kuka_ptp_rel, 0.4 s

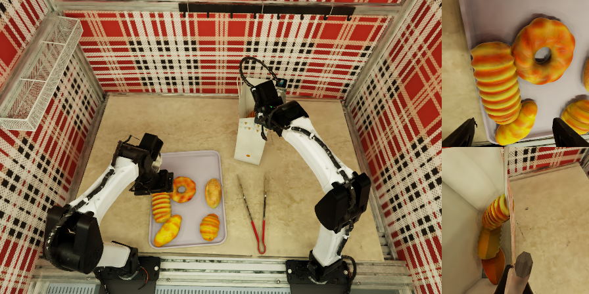R joints 28 107 108 -56 29 35, 451 -156 261, 67 -19 -72, -28 -96 0, 2. L joints -15 81 59 -64 7 -19, 232 220 112, 3 -14 -99, 6 -99 14, 77. Camera -125 15 970, 53 0 -85, 2 -100 1

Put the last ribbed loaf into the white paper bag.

R: GRIP(0.0)
L: PTP_REL {A1 -0.29, A2 4.67, A3 2.41, A4 -2.44, A5 -0.84, A6 -4.03}
L: GRIP(78.2)
